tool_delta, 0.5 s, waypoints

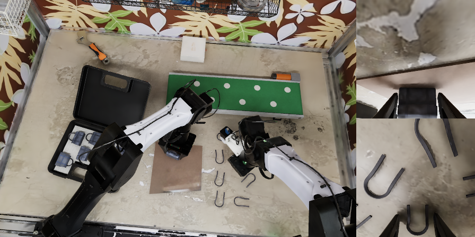R 213 860 191, -8 99 10, 79 0 61, 46. L -3 851 216, -15 92 -36, 93 1 -37, 53. Camera 875, 1 93 37, 100 -1 0

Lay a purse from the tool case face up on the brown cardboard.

R500500500500500500499 L500501501500500500487
